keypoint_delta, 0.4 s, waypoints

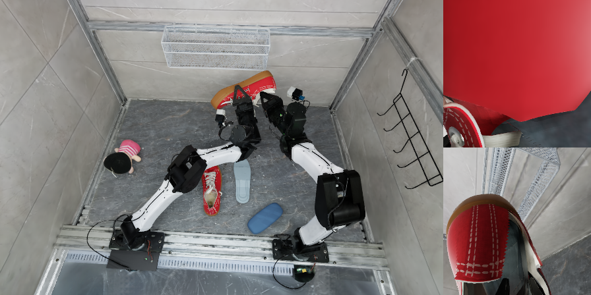R 155 616 646, -43 -3 90, 31 93 18, 17. L 67 618 663, -25 -37 89, -20 -89 -42, 86. Camera 938, 0 83 56, 100 0 0

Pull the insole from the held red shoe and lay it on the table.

R504501501503477493491444493 L505498493513534518498463484
